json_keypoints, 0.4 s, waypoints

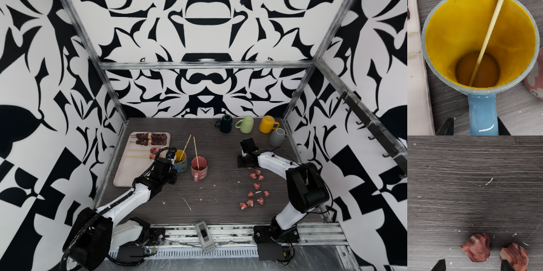R 356 -205 45, 41 2 -91, 6 -100 0, 52. L 289 187 81, 64 -19 -74, -30 -95 -1, 39. Camera -128 41 909, 62 -2 -78, -2 -100 1
{"right": {"points": [307.3, -207.6, 155.0, 354.0, -169.2, 45.3, 358.1, -241.2, 45.5]}, "left": {"points": [211.4, 210.2, 170.2, 279.9, 158.6, 81.1, 297.5, 215.2, 81.7]}}

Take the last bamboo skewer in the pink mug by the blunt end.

{"right": {"points": [307.7, -207.3, 155.3, 354.0, -169.3, 45.2, 358.2, -241.1, 45.8]}, "left": {"points": [215.6, 208.9, 164.5, 285.6, 154.4, 78.4, 304.3, 211.2, 78.3]}}
